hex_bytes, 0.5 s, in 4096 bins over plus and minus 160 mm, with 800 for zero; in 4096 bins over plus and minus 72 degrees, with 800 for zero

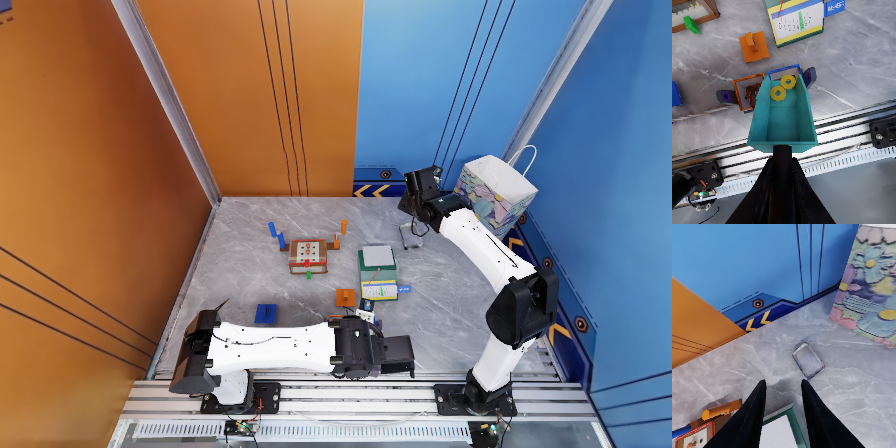R 238 616 604, 13 64 76, 91 23 -35, 35. L 49 702 198, 8 94 34, 97 1 -26, 18. Camera 879, 0 76 64, 100 0 0

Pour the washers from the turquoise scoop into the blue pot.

8008008008008008009C38E680379E800720801FFF
